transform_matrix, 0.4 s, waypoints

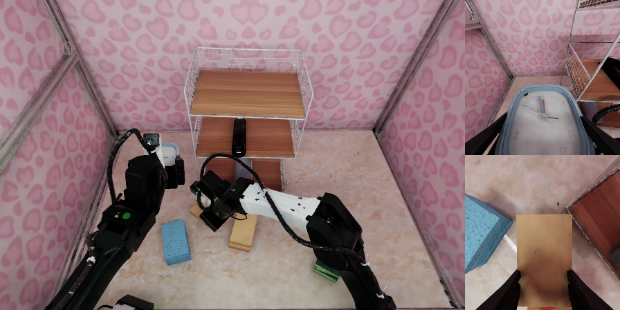R 307 121 65, 23 31 -92, 78 -63 -2, 56. L 354 249 305, 94 4 -33, 3 -100 -4, 88. Camera -111 55 885, 64 0 -77, 0 -100 -1
right matrix: 0.586 0.779 0.226 0.307 0.713 -0.627 0.313 0.121 0.385 -0.022 -0.922 0.065; gripper: 0.056
left matrix: 0.333 0.033 0.942 0.354 -0.026 -0.999 0.044 0.249 0.943 -0.039 -0.332 0.305; gripper: 0.088

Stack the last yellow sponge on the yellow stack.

right matrix: 0.686 0.656 0.313 0.295 0.596 -0.754 0.276 0.109 0.417 -0.002 -0.909 0.098; gripper: 0.015
left matrix: 0.307 0.053 0.950 0.330 -0.016 -0.998 0.061 0.219 0.952 -0.034 -0.305 0.367; gripper: 0.048
